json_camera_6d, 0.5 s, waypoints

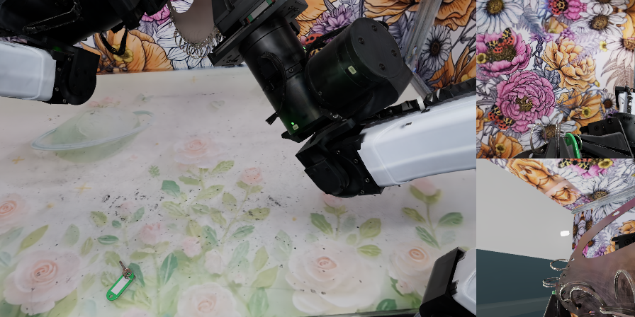R -23 -201 359, -53 -85 2, -72 46 52, 2. L -52 -221 371, 91 -28 -31, -3 69 -73, 2. Camera 512, -2 -71 -71
{"right": {"position": [-0.023, -0.201, 0.359], "rotation": [0.444, -0.264, 0.856, -0.720, 0.464, 0.516], "gripper": 0.002}, "left": {"position": [-0.052, -0.221, 0.371], "rotation": [-0.414, -0.672, -0.614, -0.035, 0.685, -0.727], "gripper": 0.002}}

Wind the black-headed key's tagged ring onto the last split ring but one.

{"right": {"position": [-0.025, -0.206, 0.362], "rotation": [0.441, -0.273, 0.855, -0.712, 0.472, 0.519], "gripper": 0.000}, "left": {"position": [-0.049, -0.217, 0.369], "rotation": [-0.410, -0.671, -0.618, -0.043, 0.691, -0.722], "gripper": 0.000}}
